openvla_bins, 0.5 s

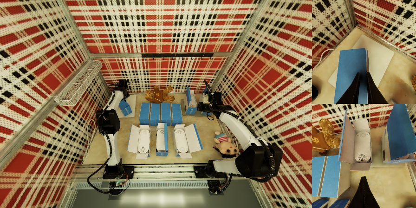R 345 18 748, -4 -6 100, 99 15 5, 0. L -315 -66 890, -36 10 93, 80 -47 36, 15. Camera 799, -1 -63 -77

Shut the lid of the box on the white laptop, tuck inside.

128 128 128 128 128 128 0 131 140 141 128 127 128 38
